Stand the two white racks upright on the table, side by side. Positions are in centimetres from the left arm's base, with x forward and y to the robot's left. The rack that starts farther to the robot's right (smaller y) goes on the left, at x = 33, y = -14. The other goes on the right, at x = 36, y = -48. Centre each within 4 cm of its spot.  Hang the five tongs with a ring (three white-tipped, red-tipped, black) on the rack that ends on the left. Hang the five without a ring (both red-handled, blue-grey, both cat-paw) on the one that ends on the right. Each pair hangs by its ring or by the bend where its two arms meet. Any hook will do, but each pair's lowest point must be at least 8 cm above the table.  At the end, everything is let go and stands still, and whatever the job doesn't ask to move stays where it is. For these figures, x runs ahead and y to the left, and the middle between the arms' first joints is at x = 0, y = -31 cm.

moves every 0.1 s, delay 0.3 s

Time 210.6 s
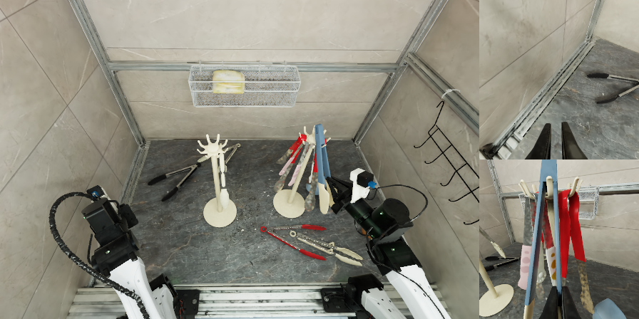C550 R569643353452498588588505548006 L404661332451556566580500559011

R496499508509500504495
R498498504506500503495
R499498501503500501495
R500498500
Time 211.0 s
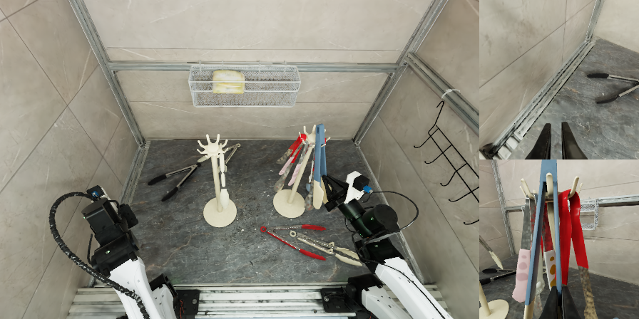C550 R567645356452485587587505549006 L404661332451556566580500559011

hold
R500502502
R500502502
R500502502
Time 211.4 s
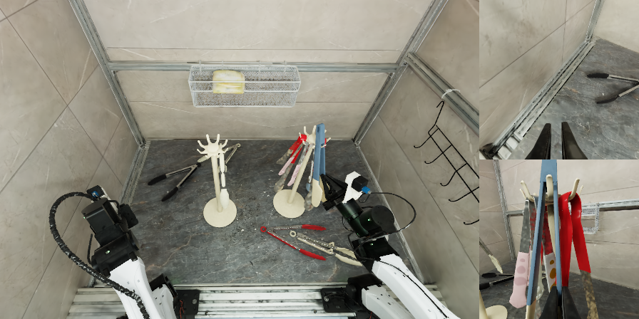C550 R567645357452481586587505549006 L404661332451556566580500559011

hold
R500500501500500500514
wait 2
R500502500499500500493
R500503500
R500503501
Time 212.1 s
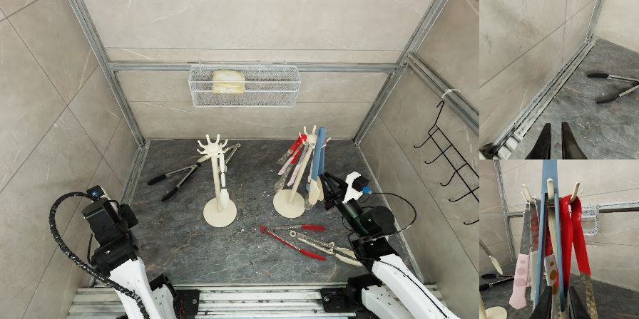C550 R567644357452480586587504549018 L404661332451556566580500559011

R500504501
R500504501
R503504494
R507504487
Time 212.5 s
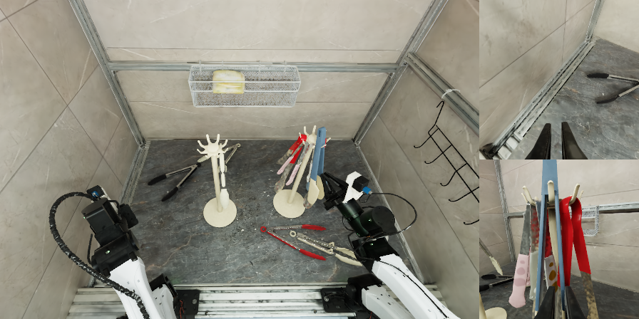C550 R567644357452480586587504549012 L404661332451556566580500559011

R511505480
R514507475
R511513480496499499500
R507518486494498499500
R502521495493498499500
